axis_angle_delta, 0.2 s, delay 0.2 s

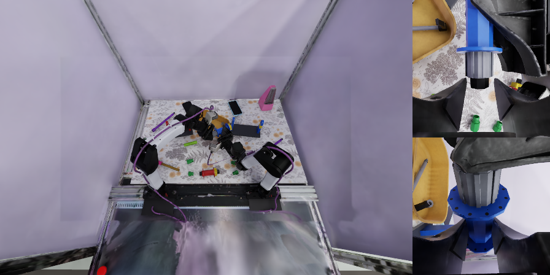R 347 -77 168, 86 52 2, -1 -2 100, 34. L 303 5 170, 13 -72 -68, -85 -44 30, 45. Camera -174 11 958, 51 2 -86, 1 -100 -2

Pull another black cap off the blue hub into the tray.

right position: 0.0 0.0 0.0; gripper: 0.0
left position: 0.1 0.0 0.1; rotation: 0.20 -0.84 0.51 0.3; gripper: 0.0
